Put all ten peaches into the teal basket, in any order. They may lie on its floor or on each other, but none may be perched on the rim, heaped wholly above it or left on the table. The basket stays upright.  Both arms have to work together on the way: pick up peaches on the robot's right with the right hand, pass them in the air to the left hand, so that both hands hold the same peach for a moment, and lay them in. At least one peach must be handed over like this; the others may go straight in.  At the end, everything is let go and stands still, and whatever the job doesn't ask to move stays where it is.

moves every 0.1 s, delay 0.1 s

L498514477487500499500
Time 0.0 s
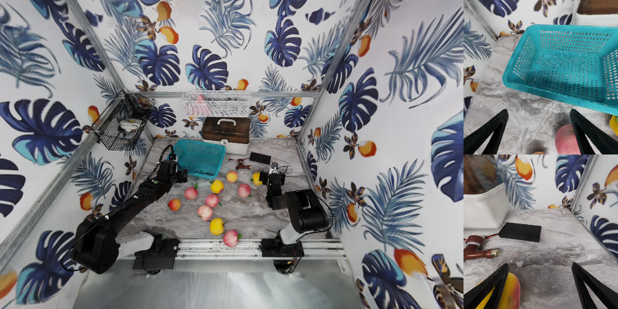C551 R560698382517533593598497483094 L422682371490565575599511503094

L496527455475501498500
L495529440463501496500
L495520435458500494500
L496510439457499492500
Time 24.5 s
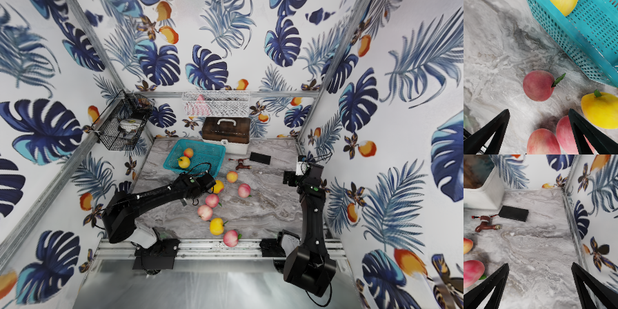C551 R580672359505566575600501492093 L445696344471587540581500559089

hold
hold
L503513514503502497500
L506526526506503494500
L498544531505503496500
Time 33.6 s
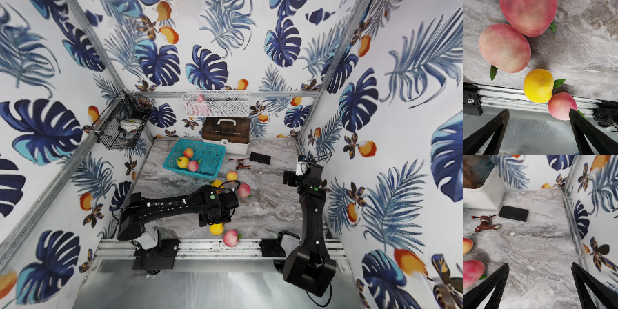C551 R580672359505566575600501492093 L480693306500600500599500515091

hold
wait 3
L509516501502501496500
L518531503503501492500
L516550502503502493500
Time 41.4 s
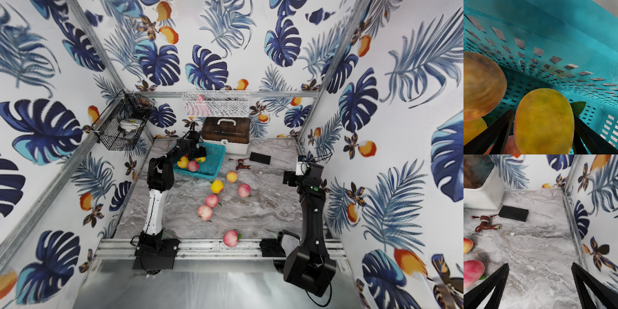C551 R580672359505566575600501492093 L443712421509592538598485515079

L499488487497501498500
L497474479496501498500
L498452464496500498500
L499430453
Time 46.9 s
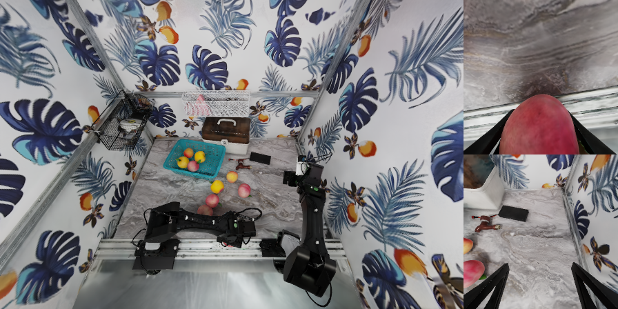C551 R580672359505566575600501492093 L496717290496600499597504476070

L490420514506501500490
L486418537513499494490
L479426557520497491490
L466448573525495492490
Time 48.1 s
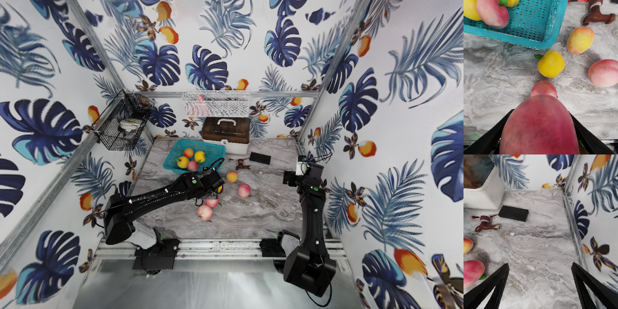C551 R580672359505566575600501492093 L467684343501590544600498501070

L464473576525497496490
L469476561519497498490
L474480547513498499490
L489482528510501499490
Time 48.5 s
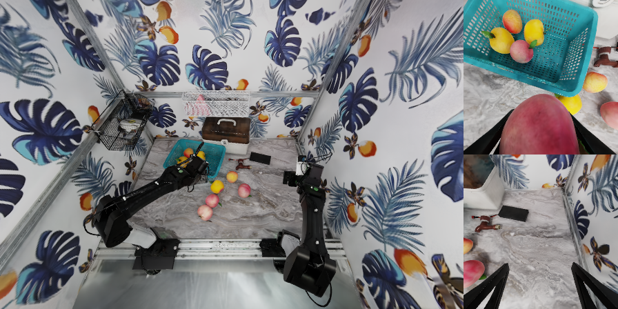C551 R580672359505566575600501492093 L452681363498582557599496510070

L500485516508503498490
L507486510507504498490
L508487509507503498490
L507487508506502498490
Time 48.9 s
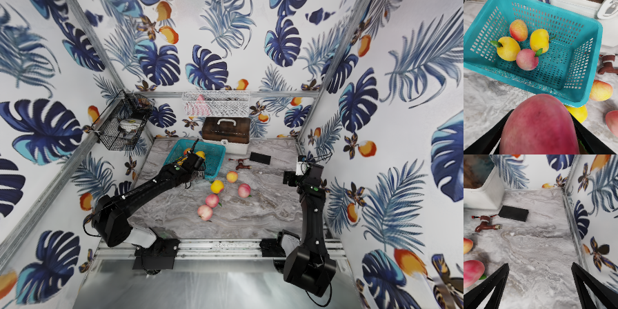C551 R580672359505566575600501492093 L449681367496581559599497510070

L507487508506502497490
L506488507506502498490
L505489506505501498490
L503491504504501498490
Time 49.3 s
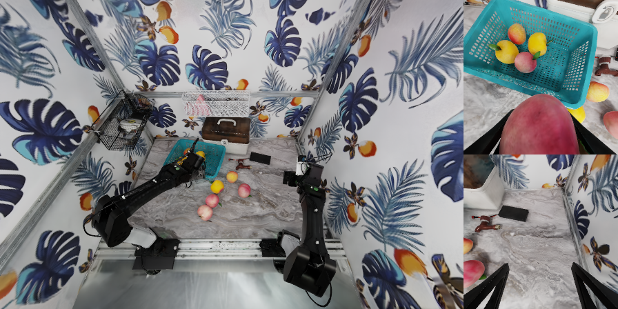C551 R580672359505566575600501492093 L450680368498579561599495509070

L500493502
L499494501
L500496499
L499498499
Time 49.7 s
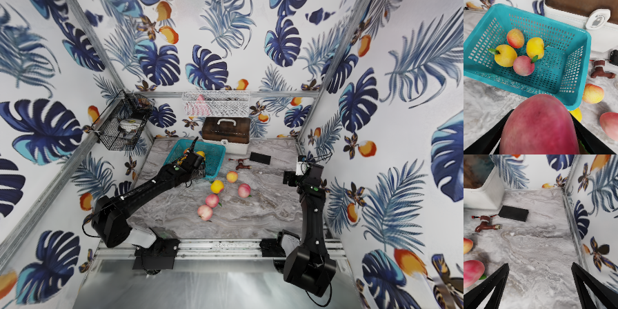C551 R580672359505566575600501492093 L451678369500577563599494508070

hold
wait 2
L503507496484512502490
L506512493468524503490
L506510499458530503490
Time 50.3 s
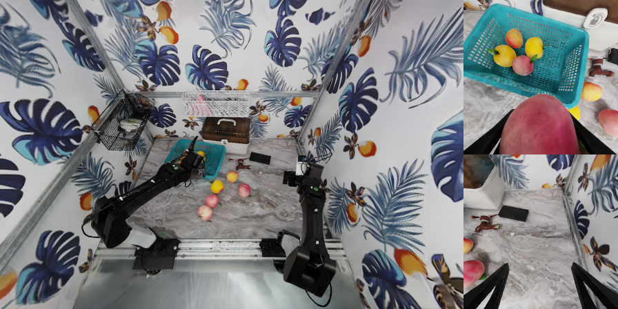C551 R580672359505566575600501492093 L451676370503580560600494504070

L505516498452533502490
L508522507456531501490
L512524517462528499490
L517541528478518497490
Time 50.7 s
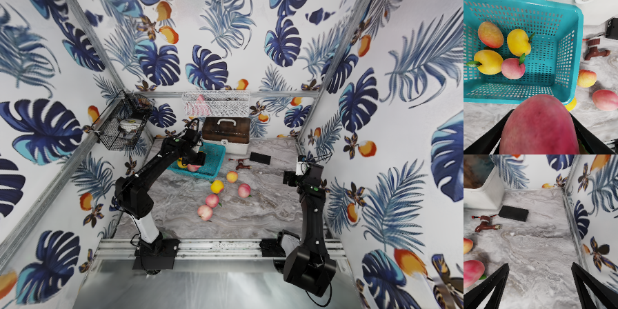C551 R580672359505566575600501492093 L454674384514595527597492479070

L519557533492508496490
L516578515495503498490
L517586511497501498490
L514585504495501499490
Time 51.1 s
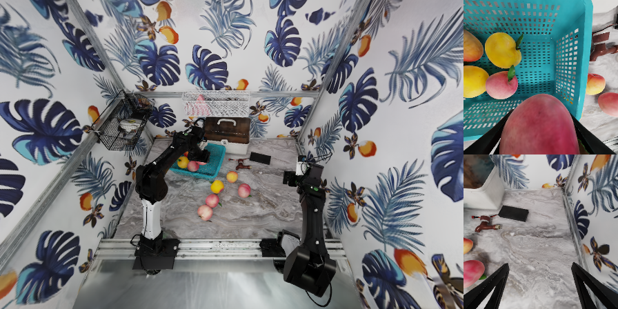C551 R580672359505566575600501492093 L457688391516597520596489474070

L512579500494501499490
L509562497494500499490
L506550494494500499490
L505537493494500499490
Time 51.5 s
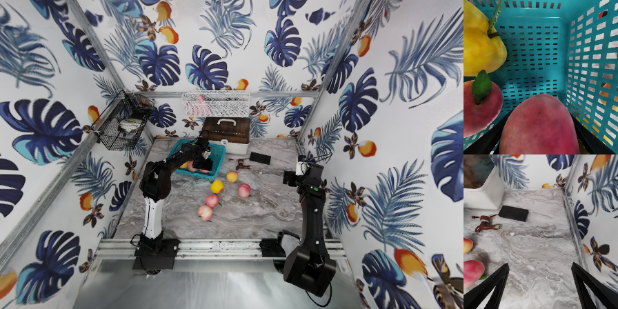C551 R580672359505566575600501492093 L459708391515597517596490473070

L503530490493500500490
L502526488492500500514
L501524485491500501513
L499521482490499501512
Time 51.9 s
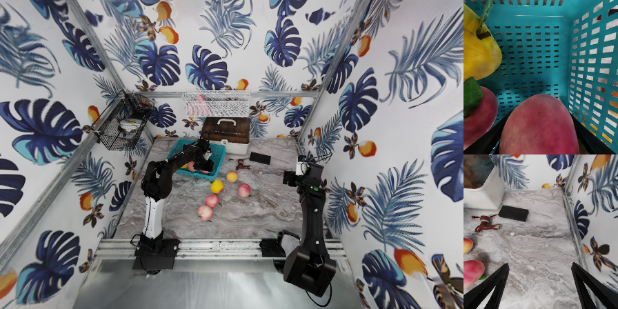C551 R580672359505566575600501492093 L459711392516597518596490473076

L497519480489500502500
L493504475487499503500
L489489471486499503500
L488461478492495503500
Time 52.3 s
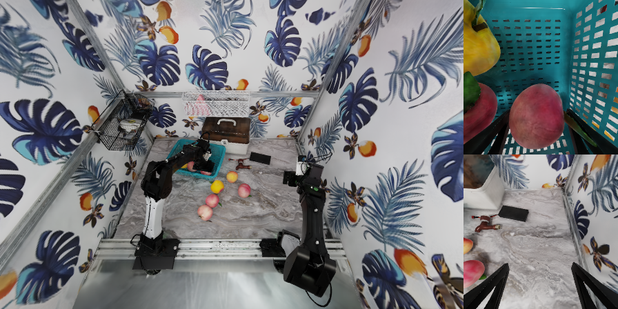C551 R580672359505566575600501492093 L458710389514598513596490473082

L489436487499491503500
L504427481513482504500
L515429473524474506500
L529462449526471507507
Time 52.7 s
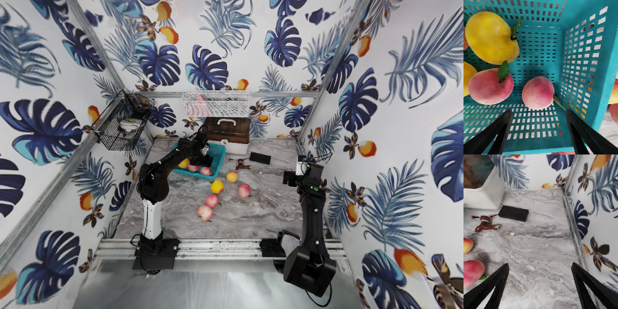C551 R580672359505566575600501492093 L459689386509596527598495483082

L538492439527470507507
L534526439523472509507
L530541444521474510500
L520540457514482508500
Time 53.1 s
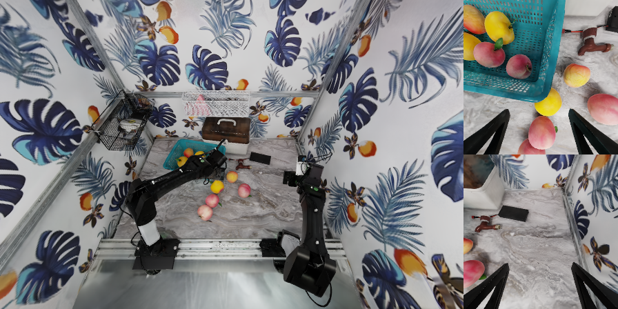C551 R580672359505566575600501492093 L475687364498588547600505495090

L513536467507490507500
L499529485502492507500
L492523495500493507500
L488518499499494506500
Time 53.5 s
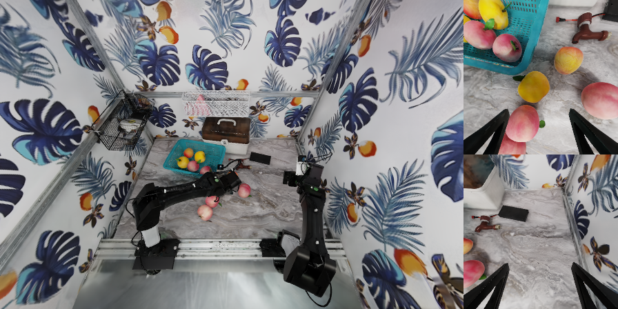C551 R580672359505566575600501492093 L483693353493584555600507502091

L488516499499496506500
L489516498499497506500
L489516498499497507500
L490515498498497506500
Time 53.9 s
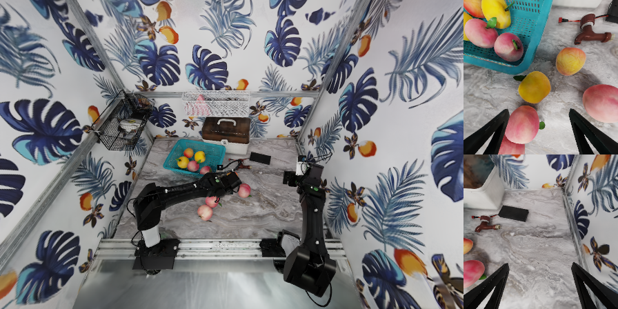C551 R580672359505566575600501492093 L482694353490583555600508505091

L492511498498498505500
L494505498499499503500
L496501499
L498500499
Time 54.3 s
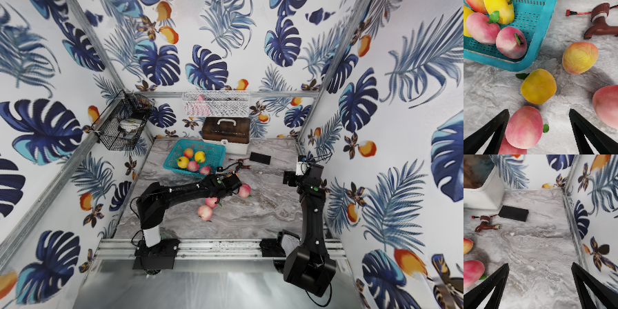C551 R580672359505566575600501492093 L480697353486583554599512506091

hold
hold
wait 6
L505508512499504497500
L509517525498508494500
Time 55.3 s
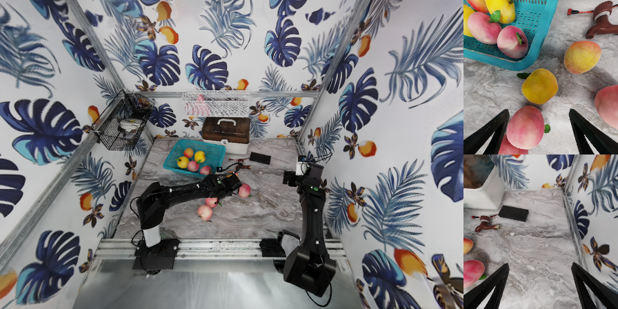C551 R580672359505566575600501492093 L480698353486583554599513506091

L505532534497508494500
L503543537497507495500
L503544526496505498500
L504538517497504499500
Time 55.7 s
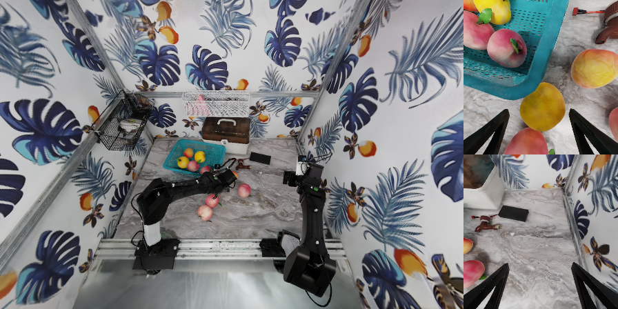C551 R580672359505566575600501492093 L476708363487585552599512505091

L507523509498504498500
L507514505498503498500
L507509504498503498460
L506508503498502498460
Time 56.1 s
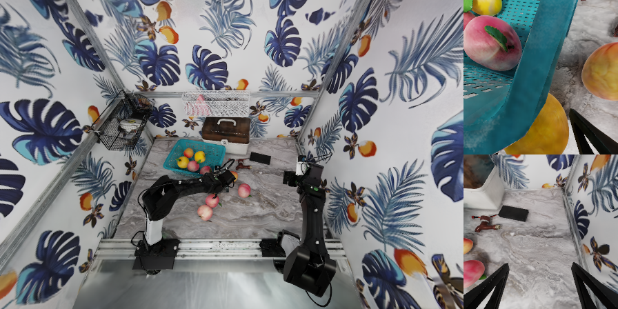C551 R580672359505566575600501492093 L476713365487585552599513504085

L506507501498502498460
L505507501497502498460
L504505500497502499460
L502503499497501499460
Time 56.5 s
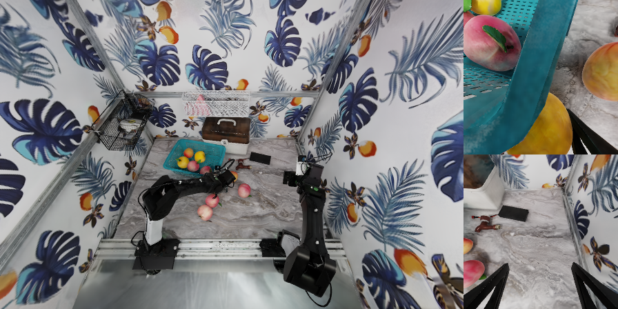C551 R580672359505566575600501492093 L475713365487585551599513504078

L497494488496501501490
L492485476494500502490
L490464469495501502490
L489443465496501502490
L497425477502501495490
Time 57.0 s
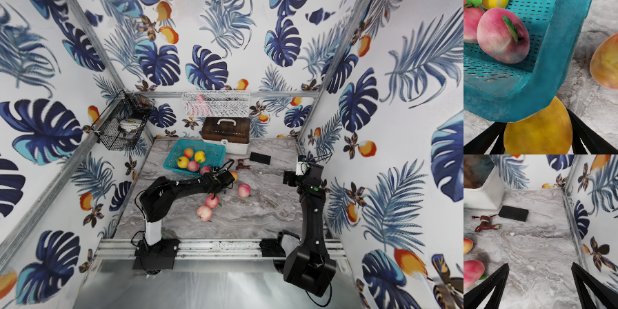C551 R580672359505566575600501492093 L472709360484586548598517503078

L503415491507501489490
L492422513512501485490
L478433526514501483490
L459455535513500486490
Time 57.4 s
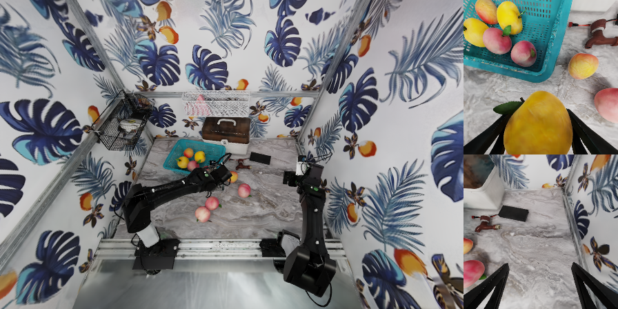C551 R580672359505566575600501492093 L470684359494583556600505504078

L452473537512500488490
L461488528507501492490
L472493520504501494490
L493491513503504494490
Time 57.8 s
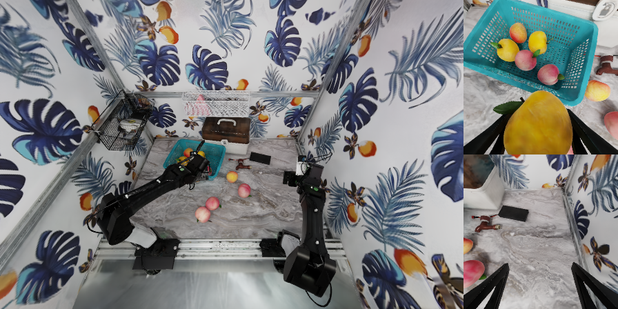C551 R580672359505566575600501492093 L451680367493579561599499512078

L504490508503505494490
L510489505504506494490
L511489504504505495490
L509489504504504495490
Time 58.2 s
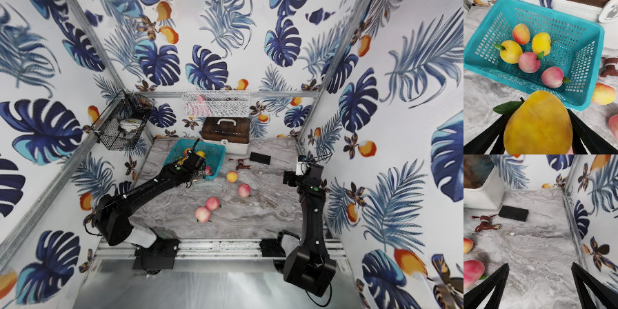C551 R580672359505566575600501492093 L449680368494579560599499512078

L509489504504504495490
L508490504503503495490
L506492503502502497490
L503497502
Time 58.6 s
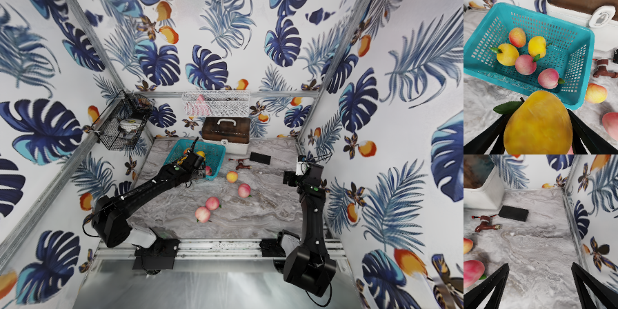C551 R580672359505566575600501492093 L451678369499578563599495509078

L502498502
L501498502
L500498501
L500498501
L500498501
L500498501
hold
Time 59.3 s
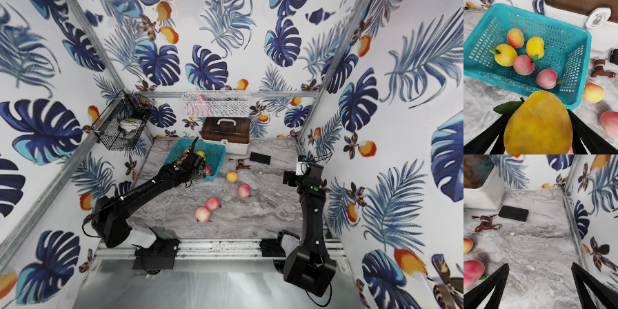C551 R580672359505566575600501492093 L451678369500578563600494508078

hold
hold
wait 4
L509504513499511503490
L518508526498522505490
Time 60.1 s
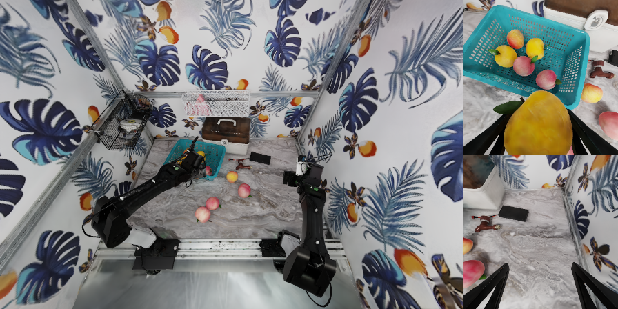C551 R580672359505566575600501492093 L451677369500578563600494507078

L524513537495536508490
L526516541493546510490
L525516540492551511490
L525515537492552511490
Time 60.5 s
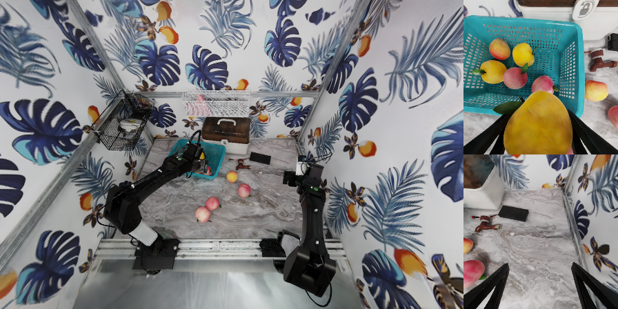C551 R580672359505566575600501492093 L454681381510582556598502480078

L524519532491553511490
L522524528490553511490
L520531526489551511490
L519536525490550510490
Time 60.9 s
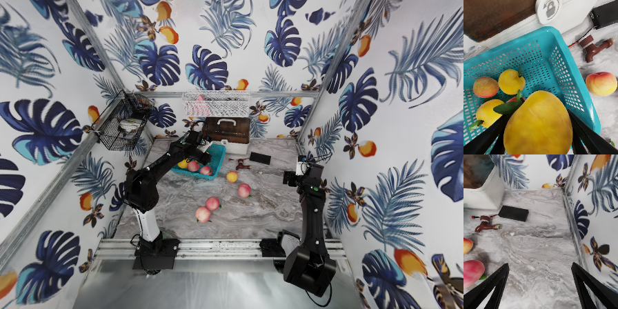C551 R580672359505566575600501492093 L460685400524588541575510435078

L520546525492543508490
L521554526495537506490
L518559518496523503490
L516559513498512500490
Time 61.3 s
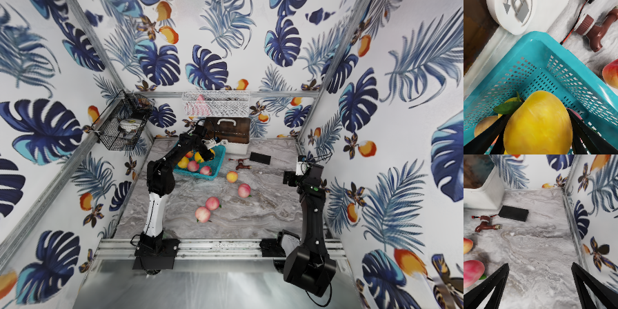C551 R580672359505566575600501492093 L465696411528591531551513415078

L512549502497505498490
L511539500497503497490
L510531497496503498490
L509527494496503498490
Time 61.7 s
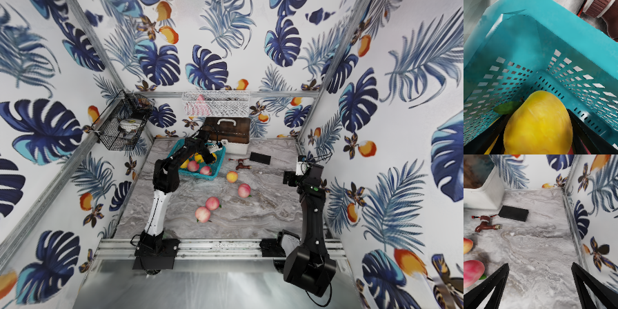C551 R580672359505566575600501492093 L466708414528592528546513412078

L508522491495503498514
L507517491495503498513
L506513488494503498512
L505511485493503499500
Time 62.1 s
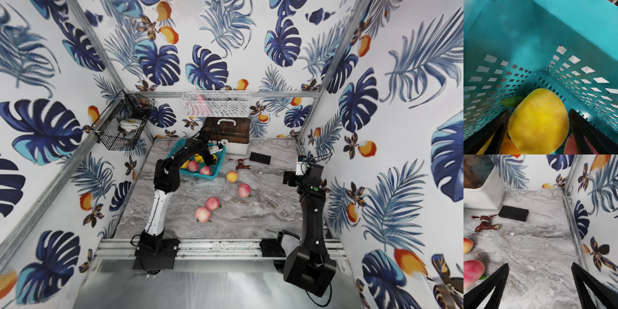C551 R580672359505566575600501492093 L466710414528592527546512412089

L501496479491503500500
L498481474490502500500
L501455469492499499500
L505433465494496498500
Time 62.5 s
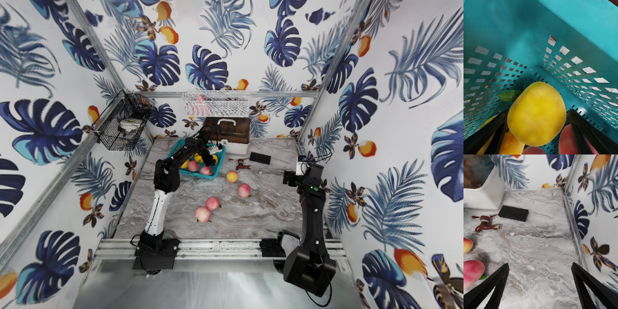C551 R580672359505566575600501492093 L465709411526594523546508412089

L522426455496491495500
L537426448498487494500
L552447434496485494500
L557471427492484495500
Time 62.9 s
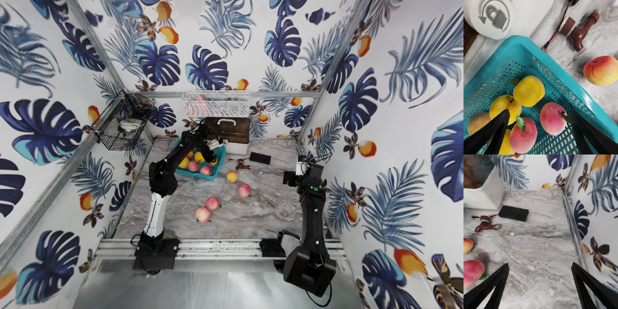C551 R580672359505566575600501492093 L471687401528593526553507415089

L555495425489483497500
L552504430489481497500
L550510432490481497500
L551508435493481495500
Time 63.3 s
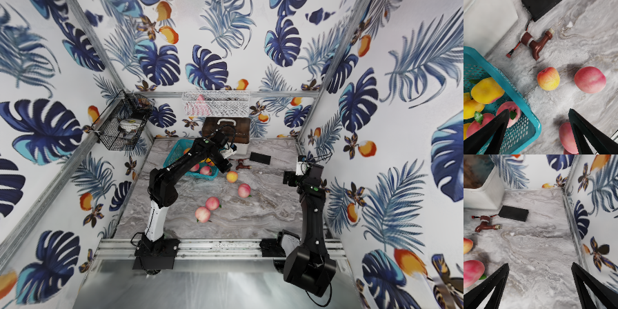C551 R580672359505566575600501492093 L493684374527594520562499422089

L553512440495485495500
L553517444497488494500
L537526463498493497500
L520535480497497500500
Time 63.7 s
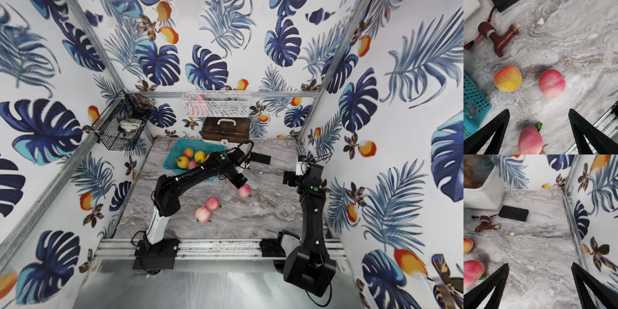C551 R580672359505566575600501492093 L511689354529594518567494426089

L507527495498497501500
L500521504499497502500
L498519501498497502500
L497518499498498503500
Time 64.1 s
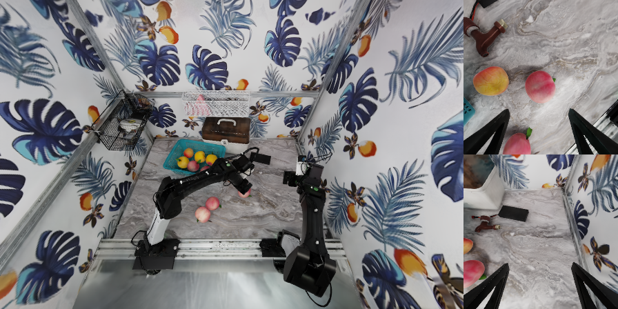C551 R580672359505566575600501492093 L513691353530594519568493427089

L497518498497498503500
L497517498497499503500
L497516498498499503500
L497511498
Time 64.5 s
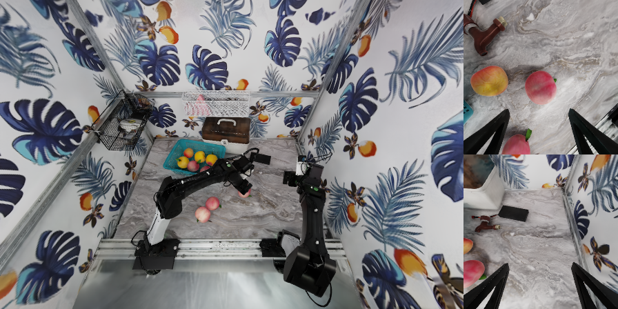C551 R580672359505566575600501492093 L513695353528594518568493427089

L499504499
hold
L501498501
L501498500
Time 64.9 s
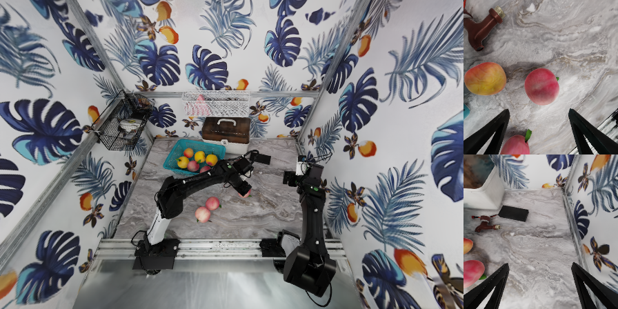C551 R580672359505566575600501492093 L512696353527595518569494428089

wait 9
L509511504501500497500
L518524508503500495500
L522545510502500496500
L520563509500500499500
L514560506498500502500
